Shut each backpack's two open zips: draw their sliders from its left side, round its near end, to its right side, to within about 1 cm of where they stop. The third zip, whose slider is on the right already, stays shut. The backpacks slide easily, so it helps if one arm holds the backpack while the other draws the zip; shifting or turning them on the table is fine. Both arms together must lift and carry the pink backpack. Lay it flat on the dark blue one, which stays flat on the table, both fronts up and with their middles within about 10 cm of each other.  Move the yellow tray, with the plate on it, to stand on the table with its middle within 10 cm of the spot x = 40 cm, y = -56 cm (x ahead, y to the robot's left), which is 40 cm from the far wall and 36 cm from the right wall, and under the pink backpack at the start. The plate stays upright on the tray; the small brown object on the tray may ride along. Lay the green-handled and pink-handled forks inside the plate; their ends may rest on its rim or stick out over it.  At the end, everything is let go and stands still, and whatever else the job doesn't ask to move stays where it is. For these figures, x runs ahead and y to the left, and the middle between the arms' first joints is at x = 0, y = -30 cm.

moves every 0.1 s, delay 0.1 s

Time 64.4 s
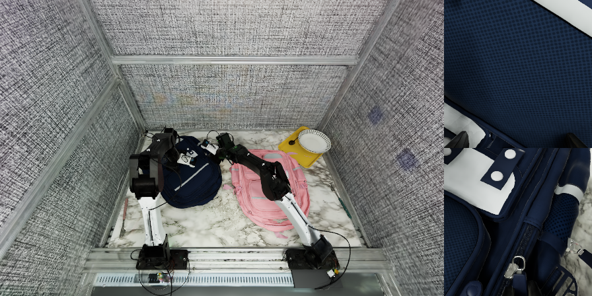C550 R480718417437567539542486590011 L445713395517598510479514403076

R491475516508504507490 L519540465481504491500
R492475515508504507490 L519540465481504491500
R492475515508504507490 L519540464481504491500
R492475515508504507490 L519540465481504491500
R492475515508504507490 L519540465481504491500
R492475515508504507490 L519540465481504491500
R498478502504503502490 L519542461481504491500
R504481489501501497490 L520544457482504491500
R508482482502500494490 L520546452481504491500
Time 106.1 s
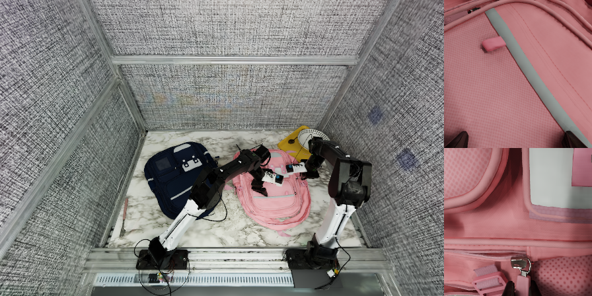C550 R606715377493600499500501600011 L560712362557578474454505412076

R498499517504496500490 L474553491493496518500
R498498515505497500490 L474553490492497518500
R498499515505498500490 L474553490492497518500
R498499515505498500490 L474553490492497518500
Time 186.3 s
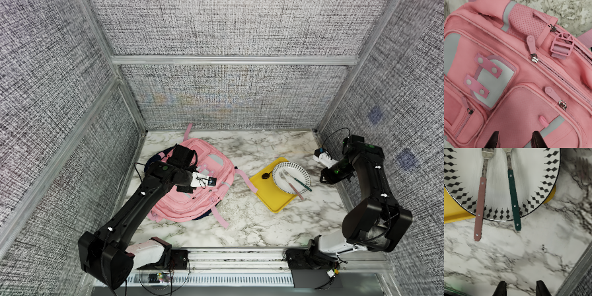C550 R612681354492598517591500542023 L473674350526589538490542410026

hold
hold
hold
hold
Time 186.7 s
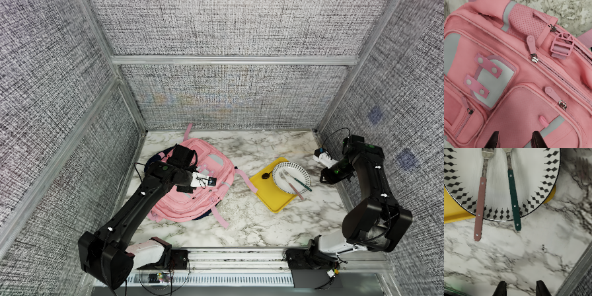C550 R612681354492598517591500542023 L473674350526589538490542410026

done
